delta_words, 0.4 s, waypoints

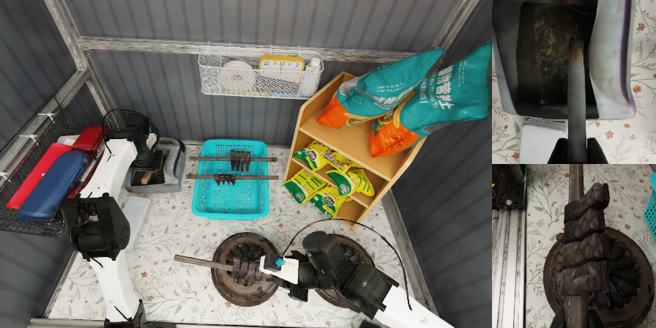R 79 687 179, -73 66 16, 17 -5 98, 16. L -318 708 546, -9 94 34, 100 9 1, 15. Camera 871, 2 78 62, 100 -2 0

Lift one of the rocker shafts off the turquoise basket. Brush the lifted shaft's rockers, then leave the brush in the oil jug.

R left 2 down 11 near 22 tipnear 4 ccw 5 close 16 L left 12 down 11 tipnear 4 ccw 3 tipleft 1 close 15
